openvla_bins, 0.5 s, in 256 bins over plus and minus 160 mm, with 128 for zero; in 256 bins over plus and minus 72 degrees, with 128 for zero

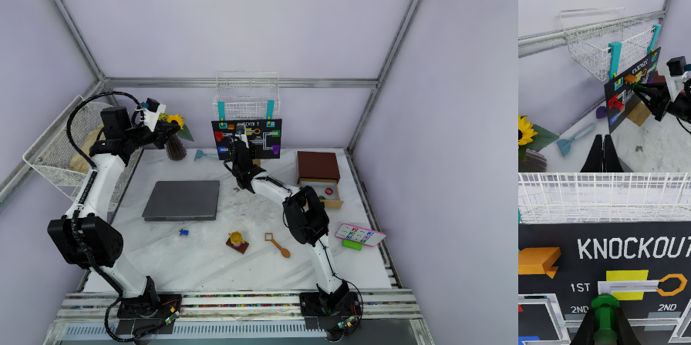R -66 -136 924, -1 -70 72, 100 -2 -1, 17. L -289 -155 779, 67 -36 64, 71 55 -44, 0. Camera 881, 1 -63 -78

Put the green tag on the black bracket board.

128 135 135 128 128 128 0 128 128 128 128 128 128 0
